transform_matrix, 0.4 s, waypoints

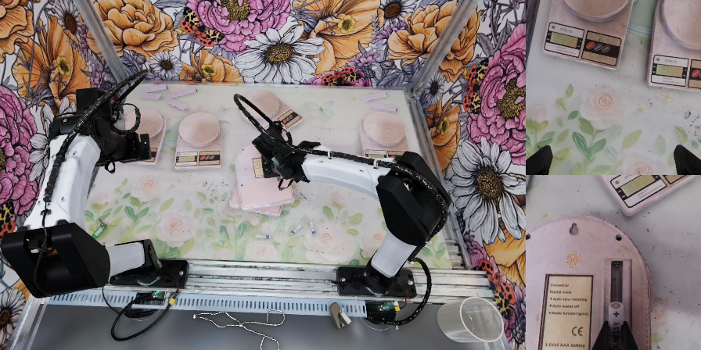R 314 -31 104, 57 12 -81, 21 -98 0, 9. L 266 362 194, 40 8 -91, 21 -98 0, 93. Camera -167 -12 842, 51 2 -86, 4 -100 0
right matrix: 0.795 0.208 0.570 0.314 0.171 -0.978 0.118 -0.031 0.582 0.004 -0.813 0.104; gripper: 0.009
left matrix: 0.893 0.206 0.399 0.266 0.190 -0.978 0.082 0.362 0.407 0.002 -0.913 0.194; gripper: 0.093

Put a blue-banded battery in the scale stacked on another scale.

right matrix: 0.805 0.200 0.559 0.307 0.173 -0.980 0.103 -0.034 0.568 0.014 -0.823 0.084; gripper: 0.000
left matrix: 0.894 0.205 0.399 0.266 0.187 -0.979 0.082 0.362 0.407 0.001 -0.913 0.194
